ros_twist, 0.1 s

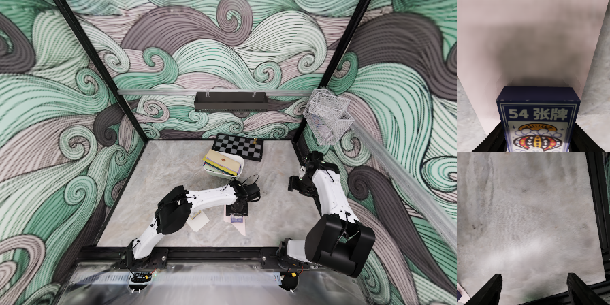R 255 -395 144, 14 -5 -99, -33 -94 0, 69. L 192 -104 20, -1 -2 -100, -3 -100 2, 61. Camera -59 -63 801, 65 0 -76, 0 -100 0

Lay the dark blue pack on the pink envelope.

right_twist: {linear: {x: 0.000, y: 0.000, z: 0.000}, angular: {x: 0.00, y: 0.00, z: 0.00}}
right_gripper: {position: 0.070}
left_twist: {linear: {x: 0.007, y: 0.011, z: 0.000}, angular: {x: 0.00, y: 0.00, z: 0.00}}
left_gripper: {position: 0.044}
